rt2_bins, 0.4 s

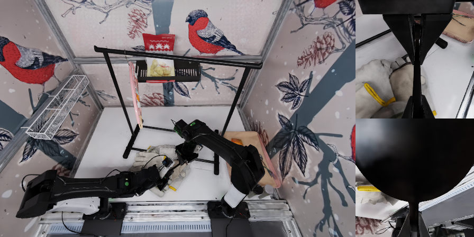R 188 -77 155, -24 28 -93, -79 -61 2, 9. L 145 -20 149, 52 -66 -55, -79 -61 -1, 10. Camera -128 -58 873, 65 0 -76, -1 -100 -1

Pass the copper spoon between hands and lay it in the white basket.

0 131 122 136 128 126 129 173 128 128 128 128 128 128 255
